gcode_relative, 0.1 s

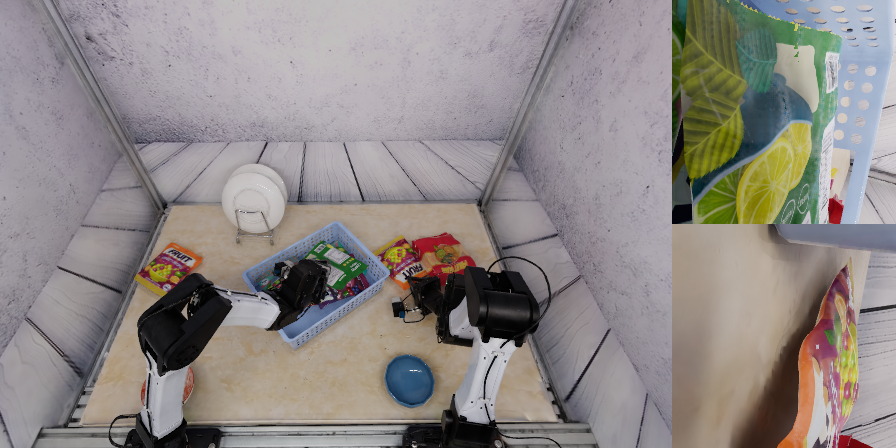R 408 -275 21, 81 41 -41, 38 17 91, 15. L 415 -18 76, 80 -36 -47, 43 -20 88, 45. Camera -134 -54 893, 66 0 -75, -1 -100 -1

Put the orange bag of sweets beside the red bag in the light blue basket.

T1 G91 G1 X0.0 Y0.0 Z0.0 A0.0 B0.0 C0.0 S0.0
T2 G91 G1 X-3.8 Y2.9 Z8.0 A0.0 B0.0 C0.0 S46.2
